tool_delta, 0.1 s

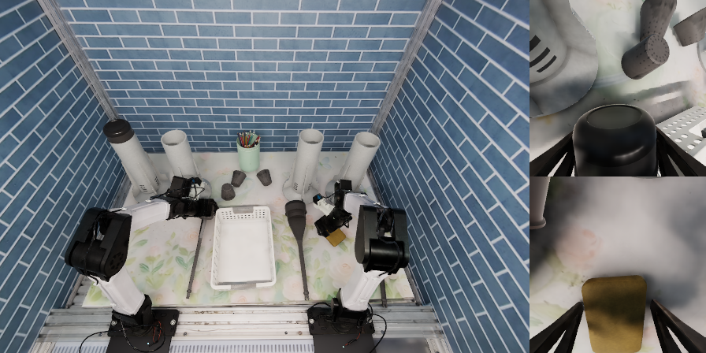R 265 867 458, -9 99 13, 83 0 56, 88. L -226 834 515, 37 82 44, 93 -34 -16, 91. Camera 881, 1 77 64, 100 -1 0

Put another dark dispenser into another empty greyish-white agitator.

R500500500500500500497 L503500500500500500501
